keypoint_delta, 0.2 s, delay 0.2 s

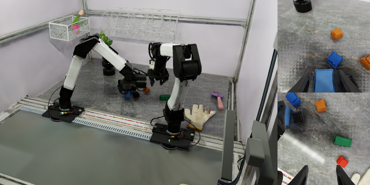R 96 602 1159, -8 94 33, 96 -1 27, 52. L -75 676 1257, -8 59 81, 100 1 10, 52. Camera 735, 0 49 87, 100 0 0

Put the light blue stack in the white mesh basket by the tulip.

R500500500496500498504500501 L500500500462502495538502502
